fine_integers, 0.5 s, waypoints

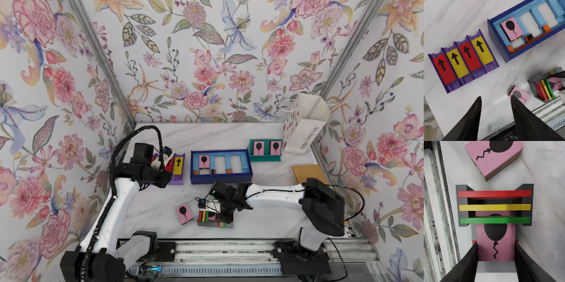R 139 27 47, 2 33 -95, 100 -9 -1, 53. L 249 253 190, 43 -22 -88, -45 -89 0, 49. Camera -135 57 881, 64 0 -77, -1 -100 0
13932,2701,4702,-21360,-19496,-3536,5348,24901,25322,19035,28562,-6756,7344,4941

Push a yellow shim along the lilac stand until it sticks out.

13725,1702,4502,-21266,-19525,-3661,3986,27907,26302,18535,29040,-5949,6574,742
